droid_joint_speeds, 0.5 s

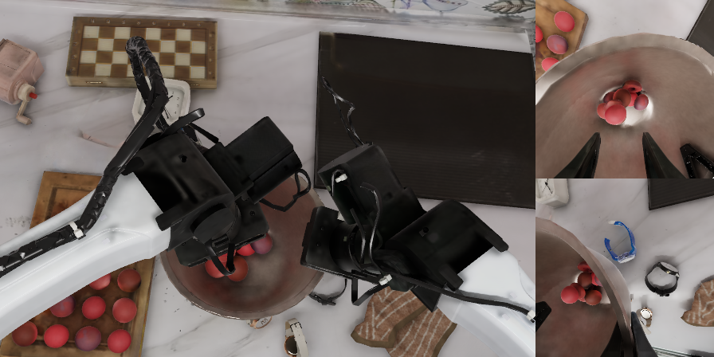R joints 33 72 59 -54 -3 47, 232 -137 160, 30 26 -92, -18 -93 -32, 8. L joints -55 107 100 -69 -4 -75, 247 -21 173, 20 -14 -97, 34 -92 20, 46. Camera -4 -7 863, 42 -9 -90, -4 -100 8

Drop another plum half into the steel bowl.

[0.00, 0.00, 0.00, 0.00, 0.00, 0.00, 1.00, 0.37, -0.57, -0.42, -0.23, 0.13, 0.21, 0.54]
